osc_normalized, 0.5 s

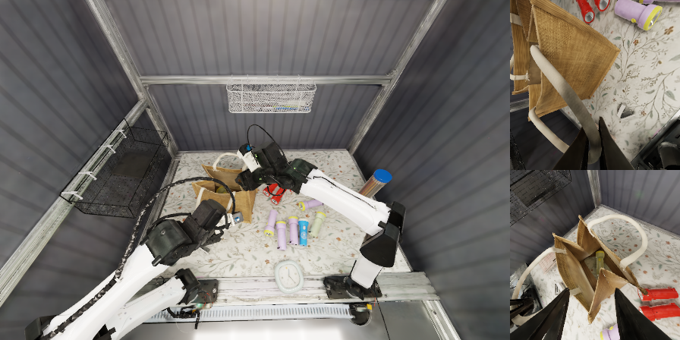R 333 98 282, 43 63 -64, 69 -69 -22, 57. L 188 202 215, 57 -7 -82, -80 -28 -53, 10. Camera -51 61 796, 63 -1 -78, -2 -100 0

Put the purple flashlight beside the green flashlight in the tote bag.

[-0.119, -0.343, -0.086, -0.026, 0.436, -0.295, -0.26, -0.002, -0.001, 0.000, -0.002, 0.002, -0.003, 1.00]
